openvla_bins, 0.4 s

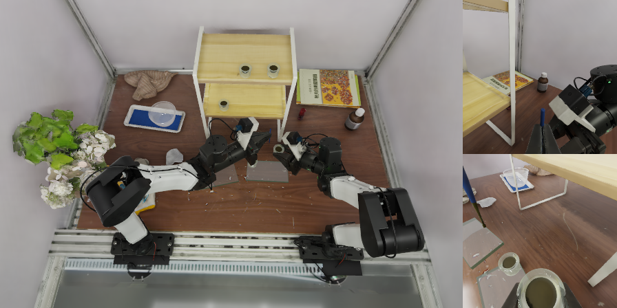R 165 -10 950, -75 -32 58, 59 -72 37, 34. L 108 -56 842, 87 -44 24, 50 72 -49, 2. Camera 949, -2 -46 -89

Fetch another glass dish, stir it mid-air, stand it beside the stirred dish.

128 128 128 127 128 128 64 140 129 141 129 127 129 0
